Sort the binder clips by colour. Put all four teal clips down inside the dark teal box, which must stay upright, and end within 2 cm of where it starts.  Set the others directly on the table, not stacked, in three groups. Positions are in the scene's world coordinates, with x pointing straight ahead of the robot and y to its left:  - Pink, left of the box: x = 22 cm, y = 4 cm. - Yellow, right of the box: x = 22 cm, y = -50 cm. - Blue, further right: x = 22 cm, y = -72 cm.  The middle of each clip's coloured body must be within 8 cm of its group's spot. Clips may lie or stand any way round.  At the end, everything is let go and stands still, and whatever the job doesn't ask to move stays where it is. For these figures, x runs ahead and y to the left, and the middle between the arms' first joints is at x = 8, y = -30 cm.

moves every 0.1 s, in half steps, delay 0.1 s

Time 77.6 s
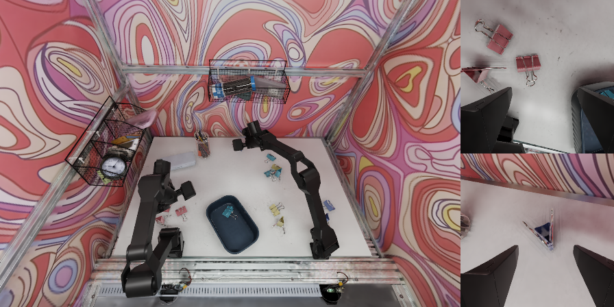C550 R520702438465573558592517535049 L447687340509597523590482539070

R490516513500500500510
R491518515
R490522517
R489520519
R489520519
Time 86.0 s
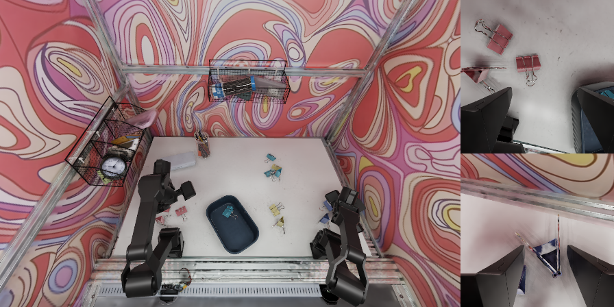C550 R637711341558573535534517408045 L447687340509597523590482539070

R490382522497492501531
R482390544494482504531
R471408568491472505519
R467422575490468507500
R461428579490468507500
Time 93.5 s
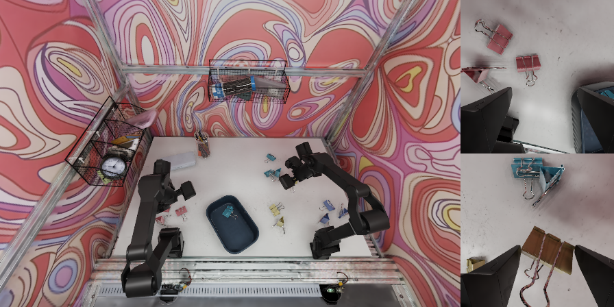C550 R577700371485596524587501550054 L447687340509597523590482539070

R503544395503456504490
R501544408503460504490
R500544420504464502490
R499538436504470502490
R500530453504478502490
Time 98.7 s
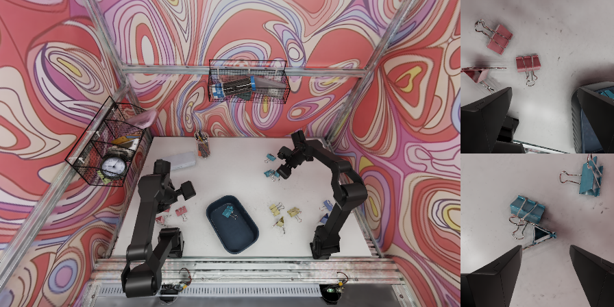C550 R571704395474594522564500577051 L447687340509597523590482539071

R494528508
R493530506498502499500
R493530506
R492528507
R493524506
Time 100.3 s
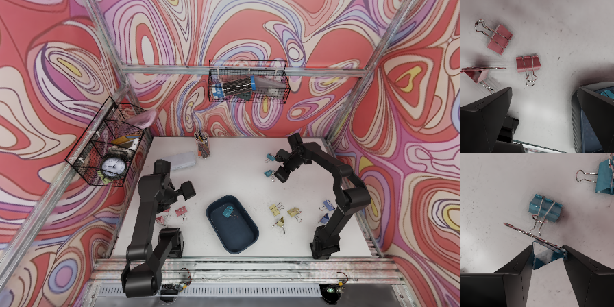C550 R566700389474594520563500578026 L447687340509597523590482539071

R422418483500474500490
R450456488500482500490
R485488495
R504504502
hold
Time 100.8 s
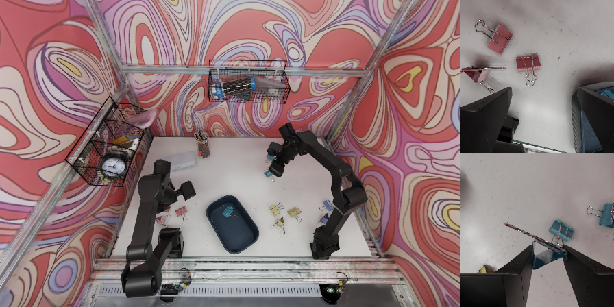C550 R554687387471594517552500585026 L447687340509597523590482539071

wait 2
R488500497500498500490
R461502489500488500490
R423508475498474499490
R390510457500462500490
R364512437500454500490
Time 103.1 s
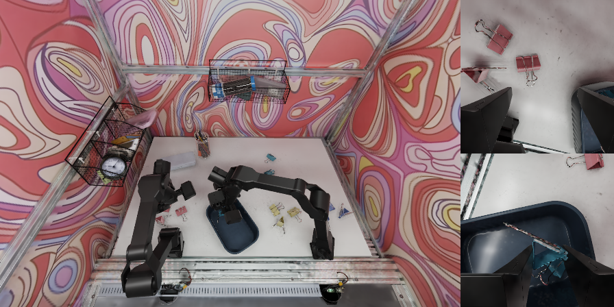C550 R491696334468594488466500594026 L447687340509597523590482539071

R498530499
R500530500
R500526500
R500524500
R500528500
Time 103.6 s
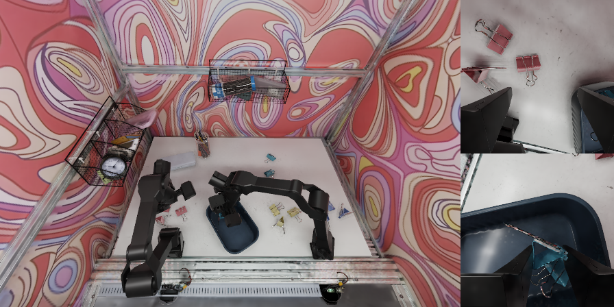C550 R491703334468594488466500594026 L447687340509597523590482539071

R500530500
R500530500
R500530500
R500528500
R500516500
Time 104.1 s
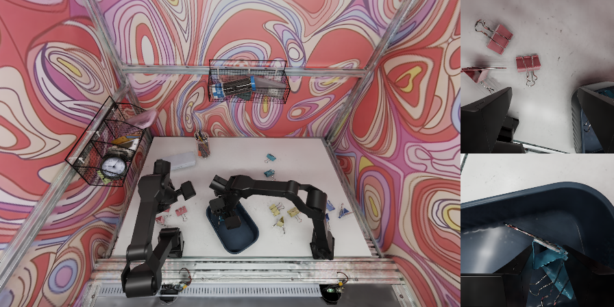C550 R491711334468594488466500594026 L447687340509597523590482539071

R500510500
R500506500500502500524
R500502500500502500524
R500500500500500500522
hold
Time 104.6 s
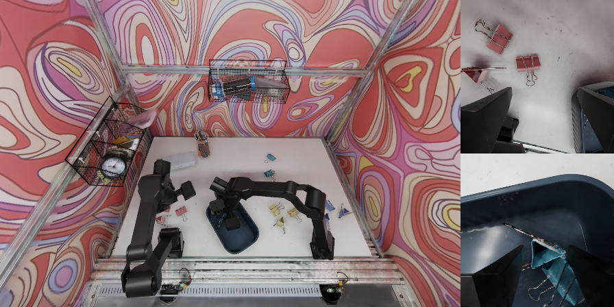C550 R492713334468594489467500594049 L447687340509597523590482539071

hold
hold
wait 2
R501450498
R501400498
R511382525500506500490
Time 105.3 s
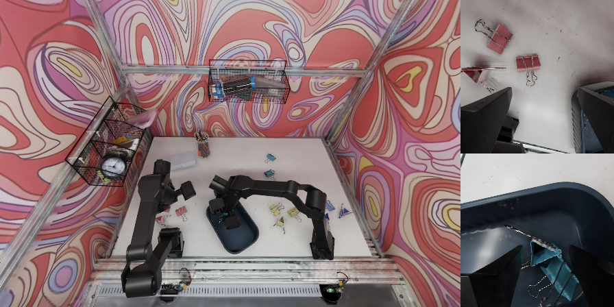C550 R491707335468594489467500594049 L447687340509597523590482539071

R520392551500514500490
R516440541500512500500
R506480511
hold
hold
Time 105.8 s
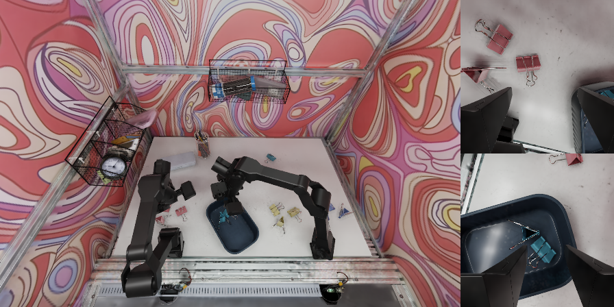C550 R494690341468594491472500596039 L447687340509597523590482539071

hold
hold
R507502514498506499500
R525510547498522495500
R553520589495546487500
R587528622493568481500
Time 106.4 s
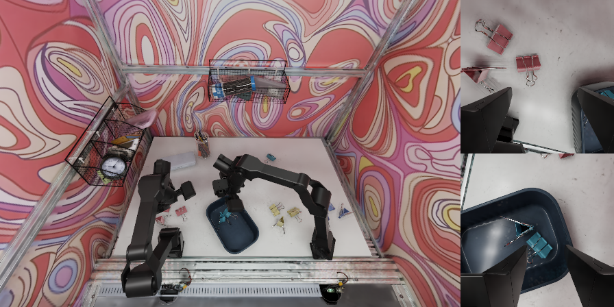C550 R497691347469595493482502598039 L447687340509597523590482539071

R619532642492584479500
R644536645489592477500
R661536633489596475500
R670532614489594477500
R667528591490588480500
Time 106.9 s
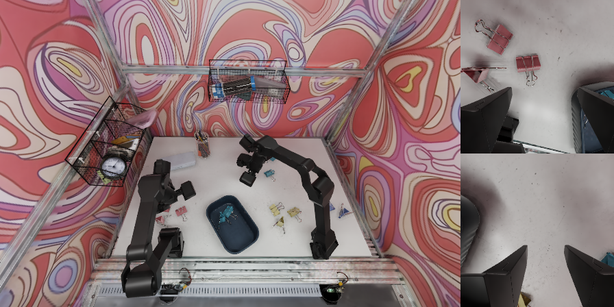C550 R530699381488599502555505583039 L447687340509597523590482539071

R650524566491576482500
R617516542495558487500
R570510520497534492500
R527504508497514496500
R504500502
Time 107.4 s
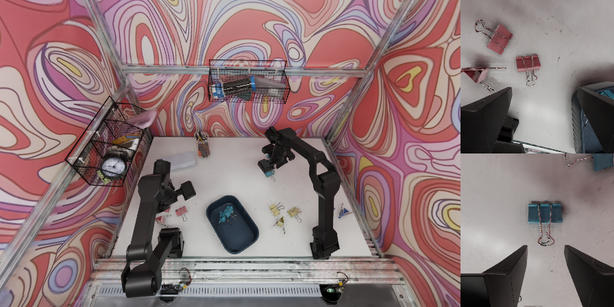C550 R559703394501600500589499545039 L447687340509597523590482539071

hold
hold
hold
R500514500
R500526500
R501532498
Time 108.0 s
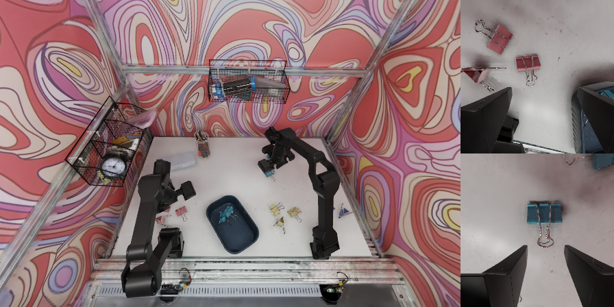C550 R559705394501600500589499545039 L447687340509597523590482539071

R502530501502498501500
R502530501
R500526500
R500512500499500502461
R500502500499500502461
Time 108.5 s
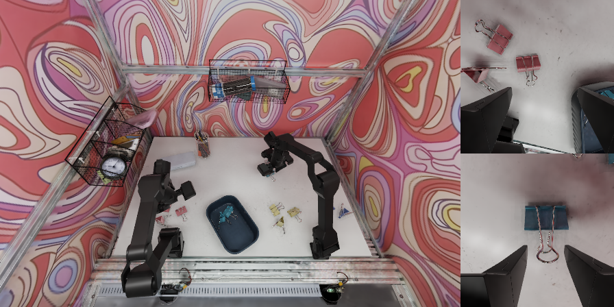C550 R559712393501600500589499545031 L447687340509597523590482539071

R500498500500500500476
R500500500500500500484
R498500499500500500484
R500500500500500500484
R500450500
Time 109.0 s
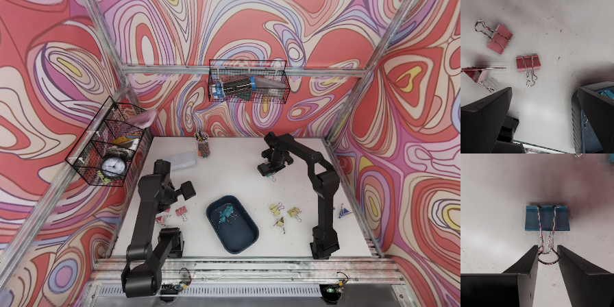C550 R559712393500600500589500545017 L447687340509597523590482539071

R501400498
R483380485
R462392473
R471440482
R492478494
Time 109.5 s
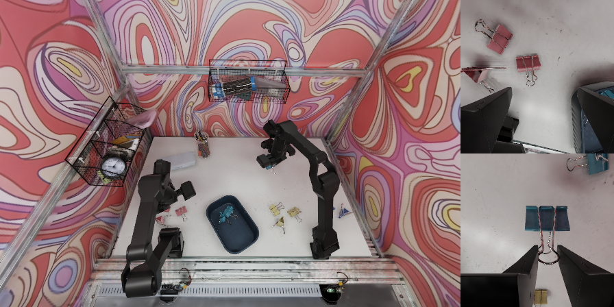C550 R555690391500600500589499545017 L447687340509597523590482539071

hold
hold
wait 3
R490500493
R464500474
R428500446
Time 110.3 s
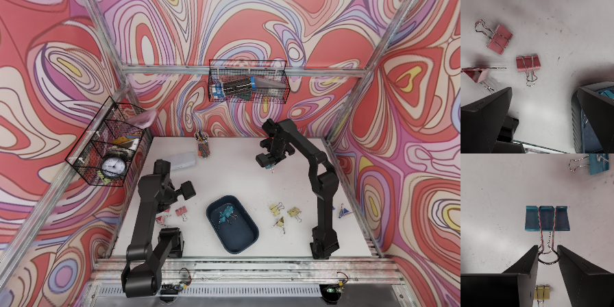C550 R553689389501600500589499545016 L447687340509597523590482539071

R399502418
R385502391499500502490
R385502369
R393502351
R409504341497500501490
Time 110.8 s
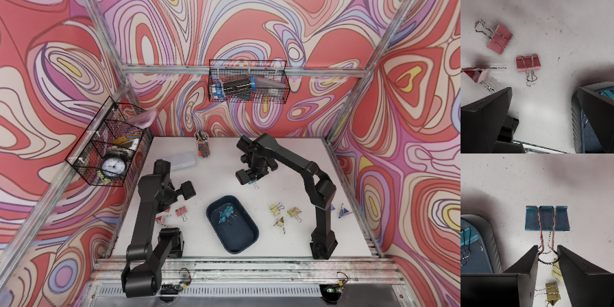C550 R528689364501600501589499546016 L447687340509597523590482539071

R429504341
R450504351
R468504370
R484504402
R492504441
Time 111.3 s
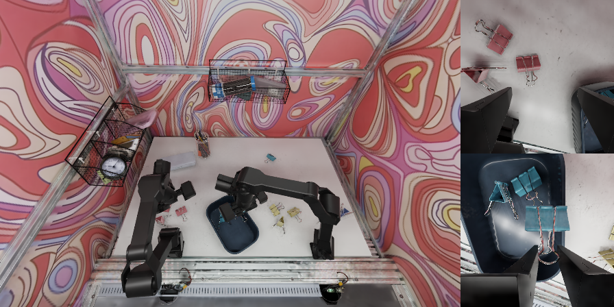C550 R514690328501600500589500546016 L447687340509597523590482539071

R497500479
R499500497
hold
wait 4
R501512498
R500524500
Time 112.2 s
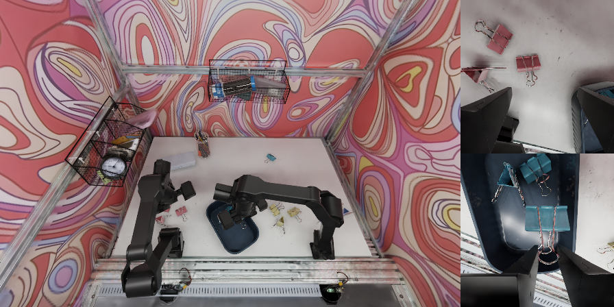C550 R513690323501600500589499546016 L447687340509597523590482539071

R501532498
R500530500
R502530501
R502530501
R500528500
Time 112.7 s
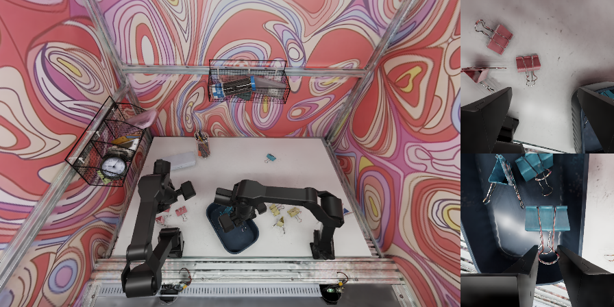C550 R514698323501600500589499546016 L447687340509597523590482539071

R500528500
R500528500
R500530500499500497490
R497530501
R500532500
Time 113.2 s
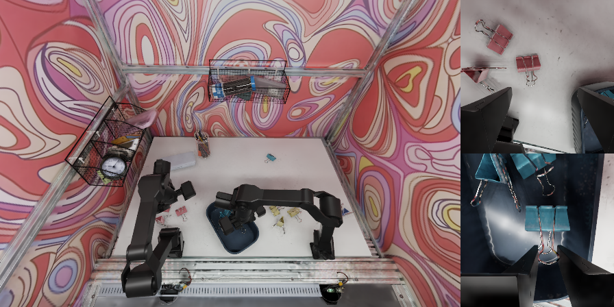C550 R514705323501600500589499546016 L447687340509597523590482539071

R500532500
R500530500
R500516500500500500521
R502504501500502500521
R500500500500502500520
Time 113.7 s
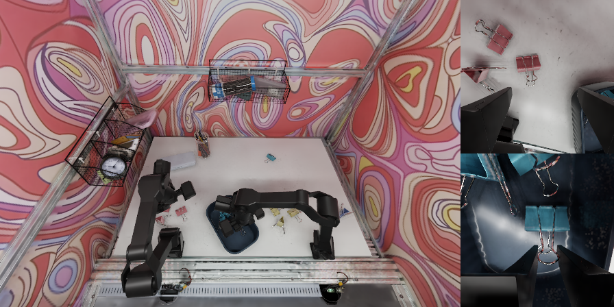C550 R514711323502600500589499546027 L447687340509597523590482539071

hold
hold
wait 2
R500450500
R500400500
R502424501
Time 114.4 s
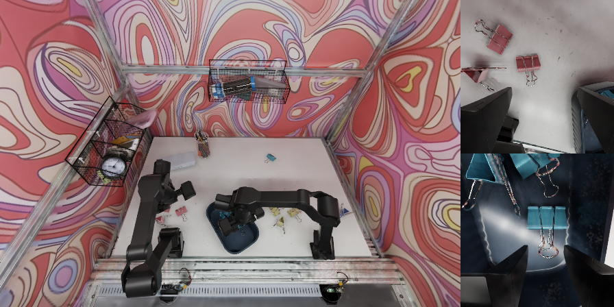C550 R513705323501600500589499545038 L447687340509597523590482539071

R500476500
hold
hold
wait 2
R498498514502504501500
R493498552505516503500
